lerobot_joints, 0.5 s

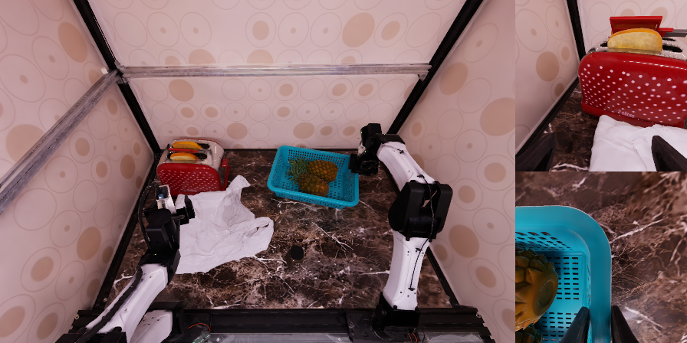R joints 1 129 120 -62 4 12, 514 -348 111, 31 -8 -95, -28 -96 0, 18. L joints 1 59 19 26 -15 0, 338 352 172, 93 27 -26, 26 -96 -6, 89. Camera -53 64 796, 64 0 -77, -1 -100 0
{"right_j1.pos": 1.0, "right_j2.pos": 129.1, "right_j3.pos": 119.6, "right_j4.pos": -61.6, "right_j5.pos": 4.1, "right_j6.pos": 11.9, "right_grip.pos": 21, "left_j1.pos": 1.1, "left_j2.pos": 59.4, "left_j3.pos": 18.5, "left_j4.pos": 25.9, "left_j5.pos": -14.6, "left_j6.pos": -0.1, "left_grip.pos": 100}

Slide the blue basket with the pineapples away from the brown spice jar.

{"right_j1.pos": 2.3, "right_j2.pos": 130.2, "right_j3.pos": 119.3, "right_j4.pos": -64.8, "right_j5.pos": 3.0, "right_j6.pos": 11.0, "right_grip.pos": 52, "left_j1.pos": 1.1, "left_j2.pos": 59.4, "left_j3.pos": 18.5, "left_j4.pos": 25.9, "left_j5.pos": -14.6, "left_j6.pos": -0.1, "left_grip.pos": 100}
